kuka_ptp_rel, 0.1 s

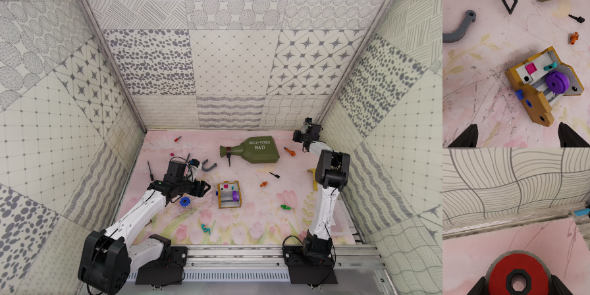R joints -12 138 104 2 -6 2, 643 -428 72, 84 -8 -54, -15 -98 -8, 53. L joints -18 64 41 -28 23 -5, 258 147 137, 40 -57 -71, -45 -80 39, 73. Camera -128 62 882, 63 0 -77, 0 -100 0

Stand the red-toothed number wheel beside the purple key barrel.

R: PTP_REL {A1 0.35, A2 -1.87, A3 -1.44, A4 -1.11, A5 -1.33, A6 1.36}
R: GRIP(12.0)
L: PTP_REL {A1 -0.90, A2 -0.27, A3 -0.82, A4 2.09, A5 -0.70, A6 0.77}
L: GRIP(73.8)
